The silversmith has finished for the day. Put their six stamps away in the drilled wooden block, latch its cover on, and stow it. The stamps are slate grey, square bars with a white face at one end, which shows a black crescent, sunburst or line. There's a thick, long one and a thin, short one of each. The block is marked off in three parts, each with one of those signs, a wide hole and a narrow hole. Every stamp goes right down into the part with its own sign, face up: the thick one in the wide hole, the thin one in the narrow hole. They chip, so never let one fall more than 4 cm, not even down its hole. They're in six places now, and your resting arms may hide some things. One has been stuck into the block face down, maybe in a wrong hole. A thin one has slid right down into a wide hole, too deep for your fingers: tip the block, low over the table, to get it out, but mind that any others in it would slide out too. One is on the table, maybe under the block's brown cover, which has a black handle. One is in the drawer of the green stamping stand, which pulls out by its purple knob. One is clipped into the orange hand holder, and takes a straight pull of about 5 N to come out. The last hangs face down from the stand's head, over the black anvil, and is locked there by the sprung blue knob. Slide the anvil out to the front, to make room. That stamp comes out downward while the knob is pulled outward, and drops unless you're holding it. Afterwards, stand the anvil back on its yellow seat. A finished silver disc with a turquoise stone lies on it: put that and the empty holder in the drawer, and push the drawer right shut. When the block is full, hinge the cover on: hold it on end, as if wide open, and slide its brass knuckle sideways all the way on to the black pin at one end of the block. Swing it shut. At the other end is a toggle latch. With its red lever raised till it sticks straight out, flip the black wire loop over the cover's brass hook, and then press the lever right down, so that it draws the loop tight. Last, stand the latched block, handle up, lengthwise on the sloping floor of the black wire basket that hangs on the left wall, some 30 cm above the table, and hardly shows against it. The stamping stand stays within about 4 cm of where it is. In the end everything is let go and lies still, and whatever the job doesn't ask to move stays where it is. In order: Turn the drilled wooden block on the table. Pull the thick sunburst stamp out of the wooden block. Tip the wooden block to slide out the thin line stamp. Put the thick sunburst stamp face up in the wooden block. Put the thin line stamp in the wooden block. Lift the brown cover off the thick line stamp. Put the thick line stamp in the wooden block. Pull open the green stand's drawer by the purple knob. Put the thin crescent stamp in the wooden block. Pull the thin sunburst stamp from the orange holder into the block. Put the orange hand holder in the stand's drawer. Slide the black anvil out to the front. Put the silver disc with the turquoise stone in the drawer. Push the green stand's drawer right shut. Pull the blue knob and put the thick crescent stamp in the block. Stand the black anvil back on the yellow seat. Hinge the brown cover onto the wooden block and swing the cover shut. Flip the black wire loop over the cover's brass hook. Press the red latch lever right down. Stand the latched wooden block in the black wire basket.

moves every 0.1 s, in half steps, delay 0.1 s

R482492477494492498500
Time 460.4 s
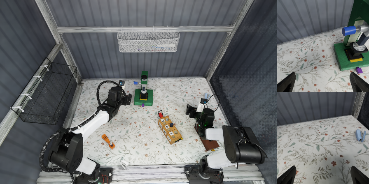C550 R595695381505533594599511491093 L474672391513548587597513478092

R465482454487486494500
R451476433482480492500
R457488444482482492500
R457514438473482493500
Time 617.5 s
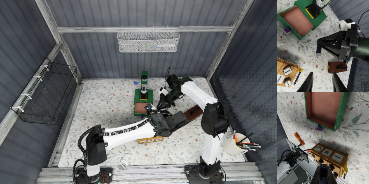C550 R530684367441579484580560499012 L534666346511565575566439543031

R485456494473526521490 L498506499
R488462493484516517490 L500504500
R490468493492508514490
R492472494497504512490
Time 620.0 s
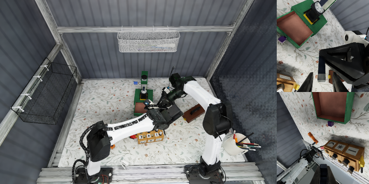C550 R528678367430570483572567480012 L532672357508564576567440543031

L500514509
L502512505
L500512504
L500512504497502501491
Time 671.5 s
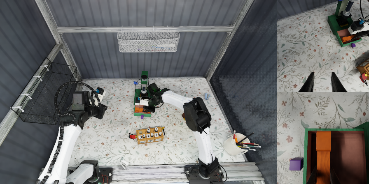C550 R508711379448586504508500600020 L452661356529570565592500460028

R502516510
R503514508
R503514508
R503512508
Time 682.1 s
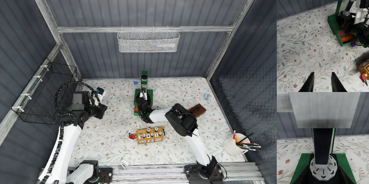C550 R509694410509515599600500491048 L452661356529570565592500460028

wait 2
R495494481
R491492461
R490490443
R493490430
R492484418
R491478415
R507462429499498502490
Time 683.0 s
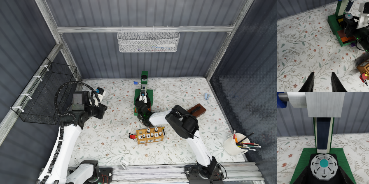C550 R509694403509515598600499491048 L452661356529570565592500460028

R521444442
R552444470502498505490
R572446494505496509490
R573446508510494513490
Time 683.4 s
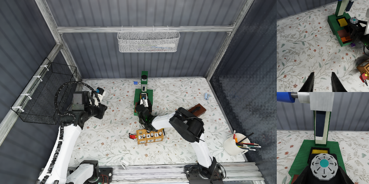C550 R511694394507519598600494494048 L452661356529570565592500460028

R583448519511494514490
R582448518513492514490
R563448510514490513490
R563450510514488513490
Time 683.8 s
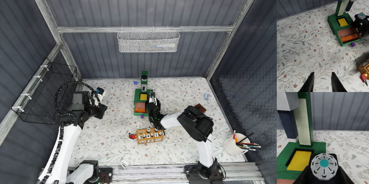C550 R524694396506521598600494495048 L452661356529570565592500460028

R564454513515486511490
R559454510515488511490
R561472511515490511490
R552478512519488512490
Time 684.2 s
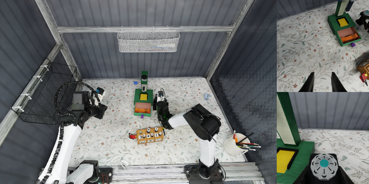C550 R538697399502524597600494499048 L452661356529570565592500460028

R537470510521486516490
R534476512523486517490
R526486511522488514490
R520492509523488512490
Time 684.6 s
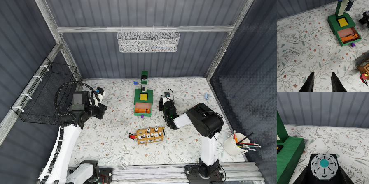C550 R546700400499525597600495502048 L452661356529570565592500460028

R515484506521490511490
R505474504523492512490
R499476502521494511490
R496482498518496508490
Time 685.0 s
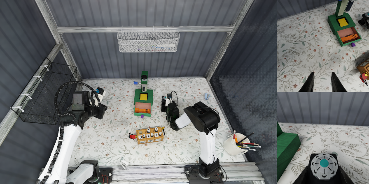C550 R551706402495523597600498506048 L452661356529570565592500460028

R497488497517498507490
R498490495513498506490
R498496495511498505490
R499500493507498503490
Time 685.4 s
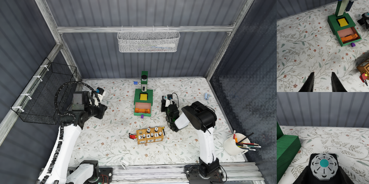C550 R550706403494518598600499506048 L452661356529570565592500460028

R499506493506498502490
R499506493
R499504493
R499504493
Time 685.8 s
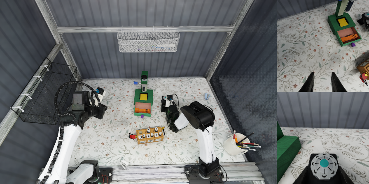C550 R550706403494515599600499506048 L452661356529570565592500460028

R499506493
R499504493
R499506493
R499506493
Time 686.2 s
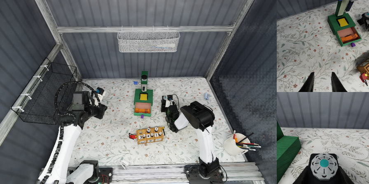C550 R550706403494515599600500506048 L452661356529570565592500460028

R499506493
R501506494
R500506496
R500506496
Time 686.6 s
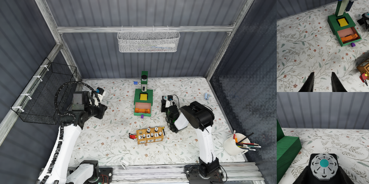C550 R550706402494514599600500506048 L452661356529570565592500460028

R499506497
R501506498
R501506498
R501506498
R501506498
R501504498
R501504498
R501504498
R501504498
R501504498498500499521
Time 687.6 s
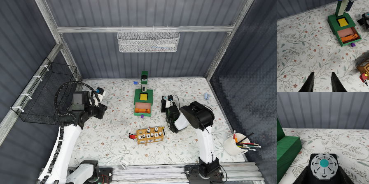C550 R550706402493514599600500507048 L452661356529570565592500460028

R501504498498500499521
R500500500500500500516
R497484507
R496480509508500501500
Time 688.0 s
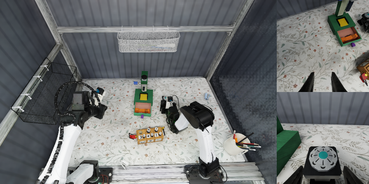C550 R551709401493518598600500507068 L452661356529570565592500460028

R499480508508500501500
R497480507508500501500
R497480507508500501500
R497462477506500502500
R496448444
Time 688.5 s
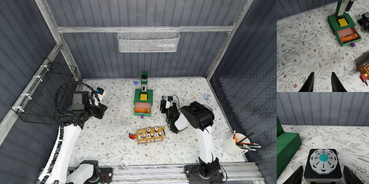C550 R551708401493517598600500507068 L452661356529570565592500460028

R506438437493494495500
R506430450484490491500
R509430480472486484500
R508448492458480477500
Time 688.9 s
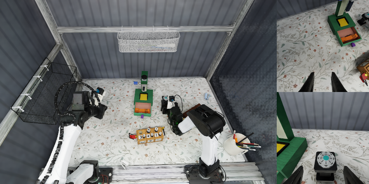C550 R550698394490516598600501510068 L452661356529570565592500460028

R508480497447476471496
R503502499442474468500
R500532491438472467495
R500548485436470468500
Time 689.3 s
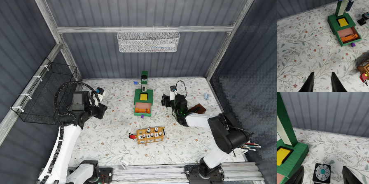C550 R551683398483531594598494520064 L452661356529570565592500460028

R502548481437470468500
R504538480441470470500
R504532480443470471500
R505538478442470473500
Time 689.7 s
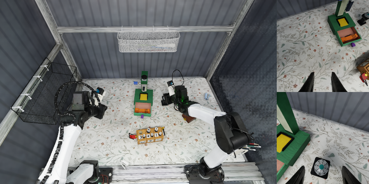C550 R550685400478552583594488532063 L452661356529570565592500460028

R507544475438470471500
R506544470438470471500
R507538468440470472494
R511532465440470472494
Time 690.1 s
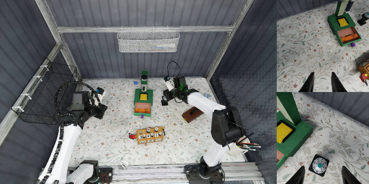C550 R550685403476572565586485548061 L452661356529570565592500460028

R512530462439470474495
R515528461439470474500
R515528456438470473500
R517528451438472473500
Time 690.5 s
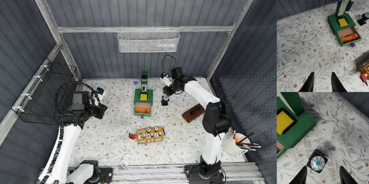C550 R550685406477585548579486560055 L452661356529570565592500460028

R515536445444476478500
R515542439453482482500
R514542438460486487500
R509534449467490490500
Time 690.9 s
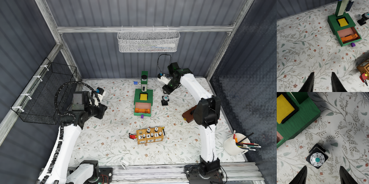C550 R550688406483594528570492571055 L452661356529570565592500460028

R505528463473490493500
R501524468477492492500
R502524470477492492500
R503520468481494494500
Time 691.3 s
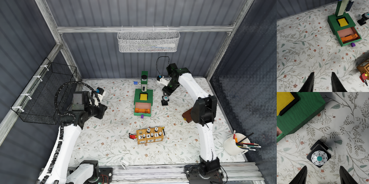C550 R550692405485597520567495574055 L452661356529570565592500460028

R506514470483496495500
R506510466485496495500
R505508467486496496500
R506508472486498496500
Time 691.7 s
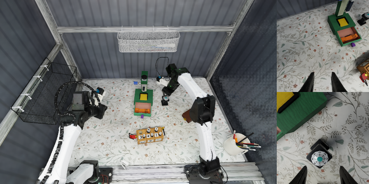C550 R550693404486597518566496575055 L452661356529570565592500460028

R506508472486498496500
R505506474488498497500
R503504482492498499500
R500502491
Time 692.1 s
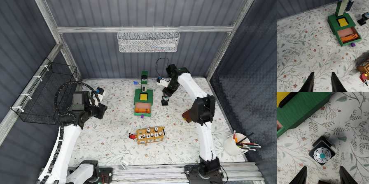C550 R551693402487598514566498575055 L452661356529570565592500460028

R498502495
hold
hold
hold
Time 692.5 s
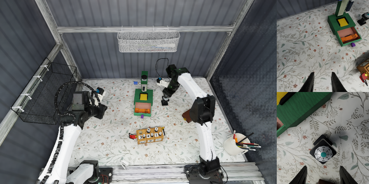C550 R551694401487598513565499576055 L452661356529570565592500460028

R501520503
R503536503499502502500
R506542502
R501532507
R495522511506502502500
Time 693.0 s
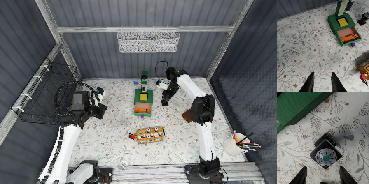C550 R551699399488599509565501576055 L452661356529570565592500460028

R493518510506500502500
R496516509
R496516509
R497516507
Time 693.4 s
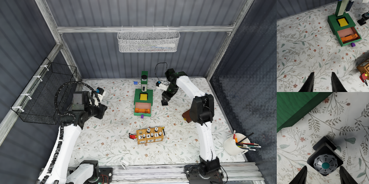C550 R551702400487599510565501576055 L452661356529570565592500460028

R498518506
R498518506
R498514504
R498514504
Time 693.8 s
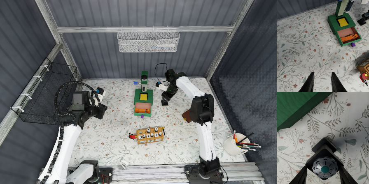C550 R551704401487599511565500576055 L452661356529570565592500460028

R498514504
R498514504
R497514503502502501495
R497514501502502501495
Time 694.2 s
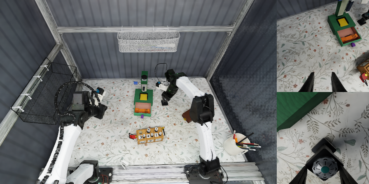C550 R551704401487598511565500576055 L452661356529570565592500460028

R497514501500502500492
R497514501500502500492
R497514501500502500492
R500514500498502499492
